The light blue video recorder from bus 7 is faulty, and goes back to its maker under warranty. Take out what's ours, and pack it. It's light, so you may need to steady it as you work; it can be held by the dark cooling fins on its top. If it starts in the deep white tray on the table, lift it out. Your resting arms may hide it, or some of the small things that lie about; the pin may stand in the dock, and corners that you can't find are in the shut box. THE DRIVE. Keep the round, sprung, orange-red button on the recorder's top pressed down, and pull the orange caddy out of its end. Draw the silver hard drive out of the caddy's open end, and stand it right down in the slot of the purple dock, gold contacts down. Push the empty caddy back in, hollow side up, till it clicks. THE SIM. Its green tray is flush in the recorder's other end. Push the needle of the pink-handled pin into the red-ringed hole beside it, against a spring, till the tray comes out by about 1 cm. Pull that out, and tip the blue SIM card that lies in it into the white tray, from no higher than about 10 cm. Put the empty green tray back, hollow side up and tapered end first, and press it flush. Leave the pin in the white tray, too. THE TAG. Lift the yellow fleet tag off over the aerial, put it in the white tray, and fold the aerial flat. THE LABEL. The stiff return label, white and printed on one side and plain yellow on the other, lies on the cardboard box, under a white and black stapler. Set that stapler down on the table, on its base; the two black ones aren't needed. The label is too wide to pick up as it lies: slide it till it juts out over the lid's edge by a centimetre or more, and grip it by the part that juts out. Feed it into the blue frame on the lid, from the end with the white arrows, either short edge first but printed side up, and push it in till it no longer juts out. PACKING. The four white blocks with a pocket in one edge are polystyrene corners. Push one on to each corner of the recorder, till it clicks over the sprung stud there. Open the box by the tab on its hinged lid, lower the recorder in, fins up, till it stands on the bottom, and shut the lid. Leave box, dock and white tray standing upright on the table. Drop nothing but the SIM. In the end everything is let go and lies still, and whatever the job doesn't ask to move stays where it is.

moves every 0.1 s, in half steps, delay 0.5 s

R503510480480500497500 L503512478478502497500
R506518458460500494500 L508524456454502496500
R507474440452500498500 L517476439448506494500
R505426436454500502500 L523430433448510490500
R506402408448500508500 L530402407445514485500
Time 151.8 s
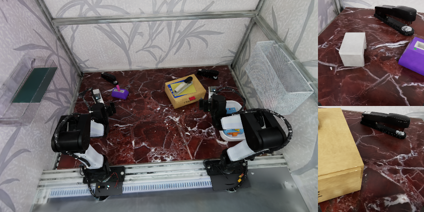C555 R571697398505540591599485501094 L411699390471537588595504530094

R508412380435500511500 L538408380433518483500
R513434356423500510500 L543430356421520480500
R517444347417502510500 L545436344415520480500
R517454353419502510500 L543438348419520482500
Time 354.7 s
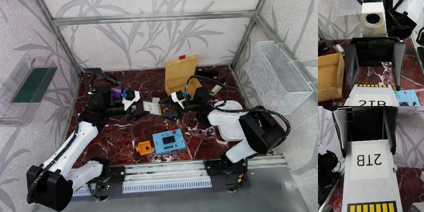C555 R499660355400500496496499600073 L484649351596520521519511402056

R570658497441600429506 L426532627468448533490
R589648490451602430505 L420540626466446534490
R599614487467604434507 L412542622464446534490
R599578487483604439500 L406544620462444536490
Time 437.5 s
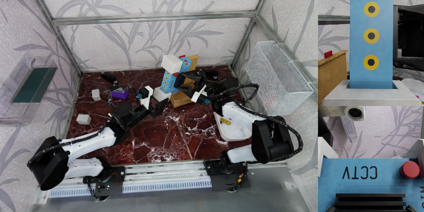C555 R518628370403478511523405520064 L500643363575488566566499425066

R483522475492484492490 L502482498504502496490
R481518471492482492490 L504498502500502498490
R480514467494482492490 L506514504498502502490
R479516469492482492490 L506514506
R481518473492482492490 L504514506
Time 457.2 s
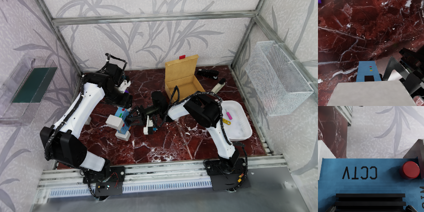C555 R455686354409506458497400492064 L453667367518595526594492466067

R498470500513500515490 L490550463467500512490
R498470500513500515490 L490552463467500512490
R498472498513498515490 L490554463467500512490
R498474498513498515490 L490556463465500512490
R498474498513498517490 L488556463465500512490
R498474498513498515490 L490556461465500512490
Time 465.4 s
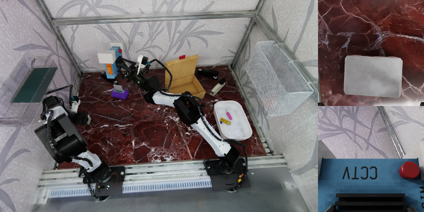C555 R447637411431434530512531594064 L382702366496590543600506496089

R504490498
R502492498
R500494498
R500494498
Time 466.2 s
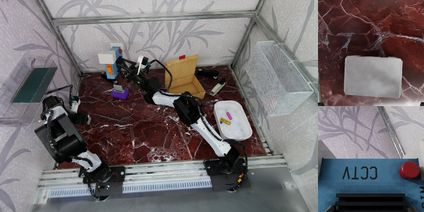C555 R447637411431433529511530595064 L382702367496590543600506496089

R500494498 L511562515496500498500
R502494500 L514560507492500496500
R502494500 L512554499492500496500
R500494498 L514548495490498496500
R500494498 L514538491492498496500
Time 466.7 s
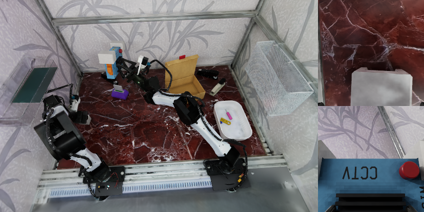C555 R447637411431433529511530595064 L380705372494588547599509495089

R500496498 L515534487492498496500
R502496500 L515532485492498498500
R502496500 L515532483490498496500
R500496500 L515532481490498496500
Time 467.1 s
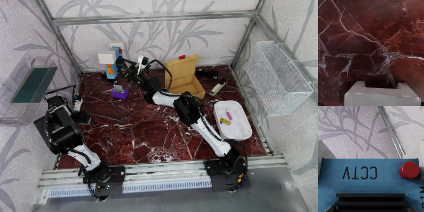C555 R447637411431433529511530595064 L380710375495588547600508495089

R500496500 L515532481490500496500
R500496498 L515528483490500498500
R500496500 L508518490494500498500
R500496500 L502506496
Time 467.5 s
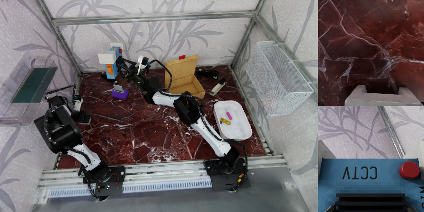C555 R447637411431433529511530595064 L380710375495588548600509495089

R500496500
R500496500 L498502498498498500460
R500496498 L498502498498498500460
L500500498500500500460
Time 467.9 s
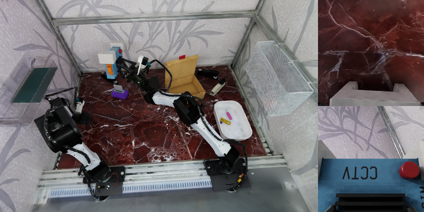C555 R447637411431433529511530595064 L382713373497589545600506495089

R500496500 L500500498500500500460
R502496500 L500500498500500500460
L500500500500500500460
hold
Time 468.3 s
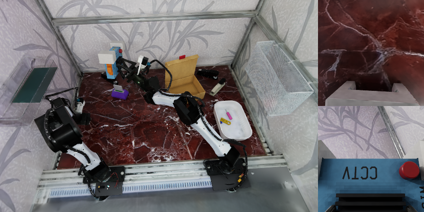C555 R447637411431433529511530595064 L382714373496590544600506495067

hold
hold
hold
L501464512510496498490
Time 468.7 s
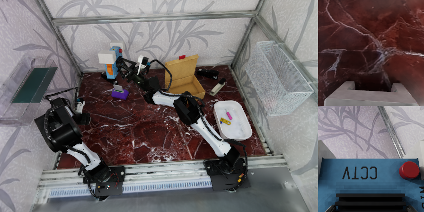C555 R447636411432433529511530595064 L382714373496590544600506495067

L503426526520494499490
L530386533542492500490
L558354539562494503490
L588342540576498504490
L598348539580502504490
L598352541584502504490
L596348539588502504490
L595340533592502502490
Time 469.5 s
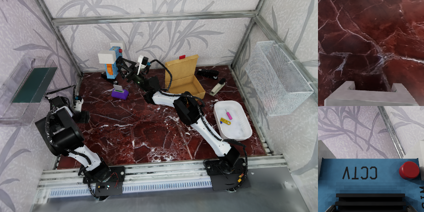C555 R447636411432433529511530595064 L385703375493583555600508500067

L589330526594500500490
L585328514594500494490
L584328504595500490490
L576338492587500484490
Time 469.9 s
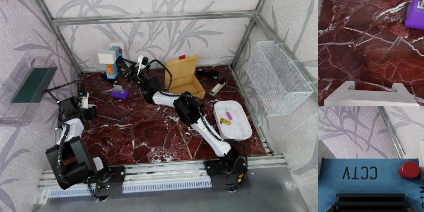C555 R447636411432433529511530595064 L404686377494559580599510500067

L571346481581500480490
L559364481569502479490
L551384482557504481490
L526406501541500486490
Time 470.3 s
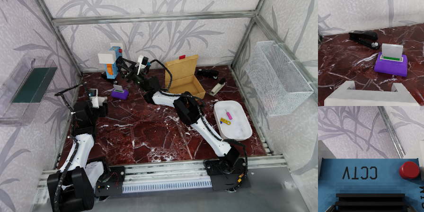C555 R447636411432433529511530595064 L421670379500525597600509498067

L509420518529496489490
L497432516522494493490
L498432510522496495490
L496422500526498495490
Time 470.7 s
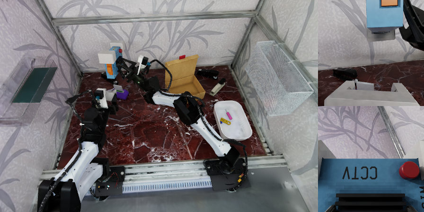C555 R447636411432433529511530595064 L435657377507497600600503493067

L498416496528500495490
L498422496526500495490
L498424496524500495490
L498432496522500495490
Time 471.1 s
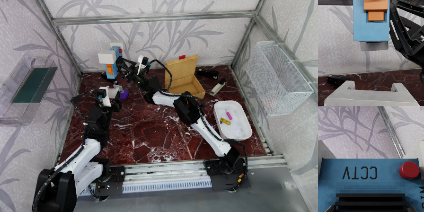C555 R447636411432433529511530595064 L437658380506497600600501494067

L498454496514500497490
L500482498
hold
L500508502
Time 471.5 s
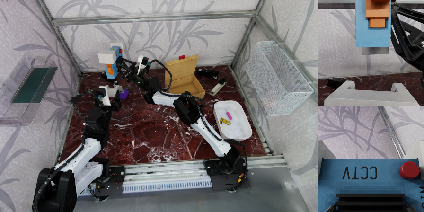C555 R447636411432433529511530595064 L437653380506491599600500494067

L500508502
L500508502
L500508502
L500508502
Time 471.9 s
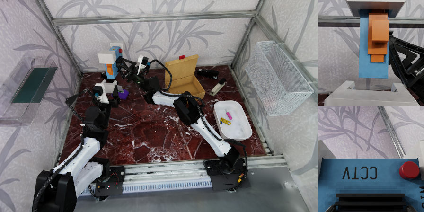C555 R447636411432433529511530595064 L437646379506483598600499494067

L500506502
L502506502
L500506502
L500506502
L500506502
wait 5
L500496504502498500490
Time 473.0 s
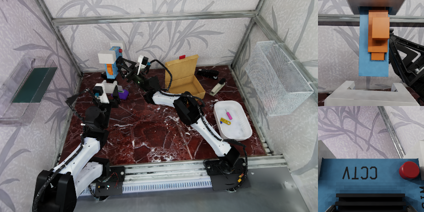C555 R447636411432433529511530595064 L437647380506484599600499494067

L500492510506496500490
L499490516506496500490
L501484518508496500490
L503482516508496500490
L505486518506498500490
L505480518
L503472520504498502490
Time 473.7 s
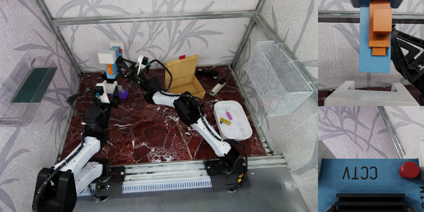C555 R447636411432433529511530595064 L437650382505487599600499495067

R500500498502498500490 L501444514512500501490
R500498494 L502430510514500501490
R489494475504492502490 L501458514508500502490
R480490457506486502490 L501484520502500502490
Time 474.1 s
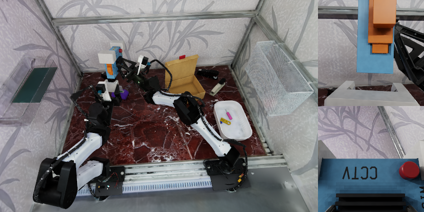C555 R447636411432433529511530595064 L437651385503489599600499497067

R477484447508484502490 L501516526494500504490
R469480434510482502490 L503522528494498504490
R475480441510484504490 L501512518
R475480439512484505490 L501512512
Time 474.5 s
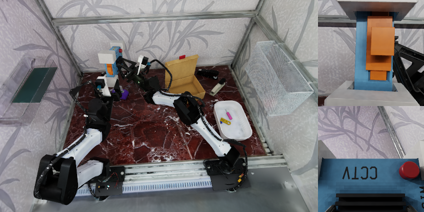C555 R447636411431433529511530595064 L438642387503483598600498496067

R473478433514482505490 L502512508
R473478431514480505490 L502514506
R473478431514480505490 L502514506496500504490
R473478431514480505490 L502514506496500504490
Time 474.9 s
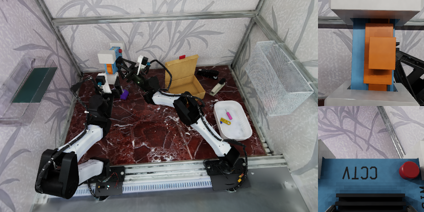C555 R447637411432434531512531594064 L438643391503485599600498497067

R473478431514480505490 L502514506496500504490
R473478431514480503490 L502514506496500504490
R467492434512482501490 L502498504500500502490
R461508438508482496490 L502482502506502500490
R457518440506482492490 L502470500510502498490
R453528442504482490490 L504460498512502499490
R455526442506482492490 L504462498512502499490
R455524442506482492490 L504460498512502499490
R455522440506482492490 L502460498514500499490
R453522440506480492490 L502460498514500499490
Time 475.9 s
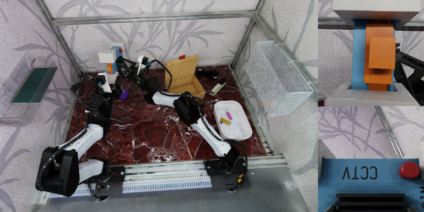C555 R447637411432434531512532594064 L438643391503484599600498497067

R453522440506480492490 L500460498514500499490
R453522440506480492490 L500460498514500499490
R455520442506482492490 L498460498514500499490
R455522442506482492490 L500460498514500499490
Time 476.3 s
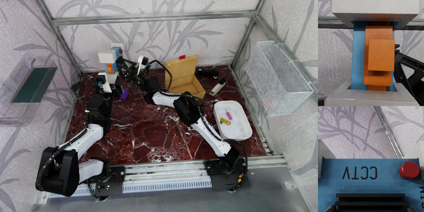C555 R447637412432434532513533594064 L438643391503485599600498497067

R472514463504488494490 L500472498508500498490
R489506483502494498490 L500486500504500500490
R496502492502496500490 L498492500
R502498498504500500490 L498498500502500500490
R502498498
R500498496
R500498496 L502496500502500500524
R502498496 L502496500502500500524
R502498496 L502496500502500500521
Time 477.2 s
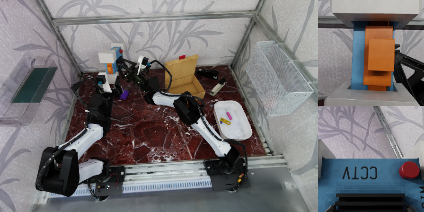C555 R447637412432434532513533594064 L438643391502485599600498497067

R504498500 L498502500
R510496506 L498506500
R510496508 L500506500
R510498510 L500512500494500502500
R508498508 L498520502492498502500
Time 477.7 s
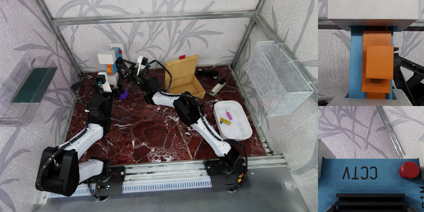C555 R446638410430435530511532594064 L438642391502484599600498497089

R506498506 L497526474490498502500
R504500506 L498532448490498502500
R504500506 L496536424492498502500
R504500506 L498544418490500504500
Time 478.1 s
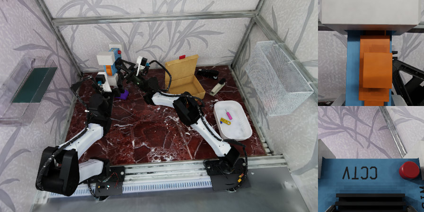C555 R446637410430434529511531595064 L438642391502483599600498497089

R504498504 L499546434490500504500
R506496502502504502490 L501546446490500504500
R522526509495510488490 L501550472486500505500
R537556516485516473490 L500552490484500507500
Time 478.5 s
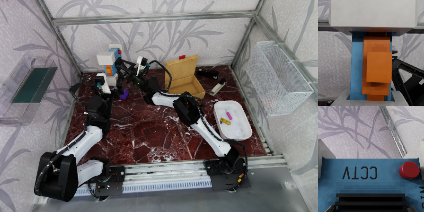C555 R446637409431434529511530595064 L437641385502481598600497498089

R562580507474522457490 L500550502484500507500
R578576498470526451490 L502552504484500507500
R589562478469528446490 L502548504486500505500
R590550462471526445490 L504546504486500505500
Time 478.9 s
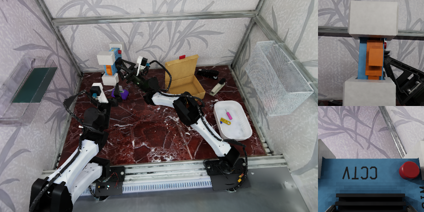C555 R447638409431434530512530595064 L437639374502477597600496497089

R592550450471524443490 L502540502488500505500
R593562446469522438490 L500524502492500504500
R597574447465524436490 L500510500
R601588447461524432490
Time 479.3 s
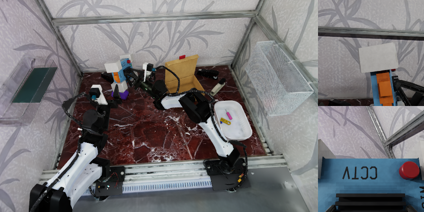C555 R459655409421463549533541585064 L437640374502478598600496497089

R605590449459522432490
R609590449459520430490
R610586457461518432490
R616588463461518432490
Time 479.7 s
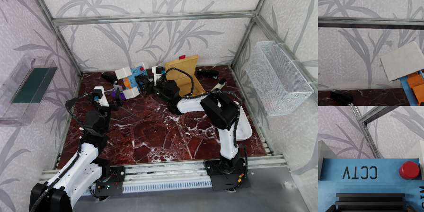C555 R476658400422493562555540573064 L437645374502484599600498497089

R615586481461518436490
R612582493463518438490
R602572513467514446490
R591550526472512455490
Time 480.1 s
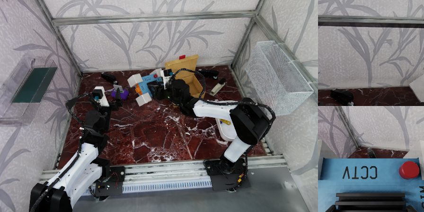C555 R493661392433524570574531560064 L437645374502485599600498497089

R578536542478508465490
R568532551479506469490
R551542557479504473490
R541556556477502477490
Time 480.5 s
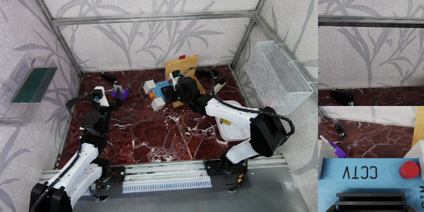C555 R512670391453551572587516546064 L437645374502485599600498497089

R532560550479498481490
R526554549481496485490
R516544545484494489490
R508536542486494493490
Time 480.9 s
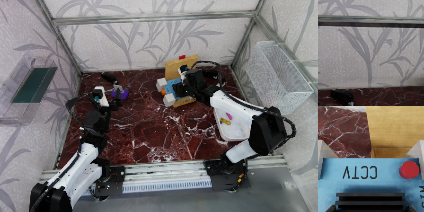C555 R526669400467560573593505537064 L437645374502485599600498497089

R502536536488492497490
R500538534488492499490
R502540534486492499490
R500538536488492501490
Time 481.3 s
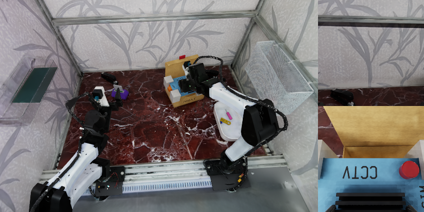C555 R534674409477567571595498533064 L437645374502485599600498497089

R498536538490492502490
R496536536490494502490
R491540530492492504490
R485542523492492504490
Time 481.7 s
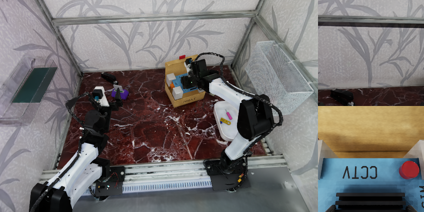C555 R537675415479568571595497532064 L437645374503485599600498497089

R481546515490492504490
R479548513490492504490
R479542511492492504490
R480534509494492506490
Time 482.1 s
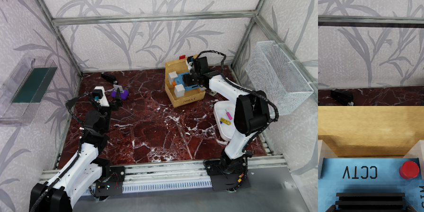C555 R540677420480568570595496531064 L438645374503485599600498497089

R482528507494494506490
R482528507494494506490
R484532505492494504490
R484532503492494504490
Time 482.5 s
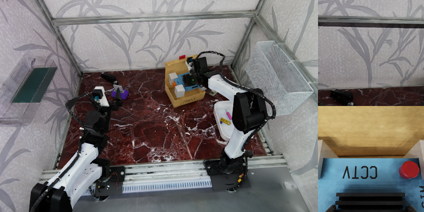C555 R540680421480570569595496532064 L438645374503484599600498497089

R486528503492494504490
R488516501494496504490
R492502502
R496492502
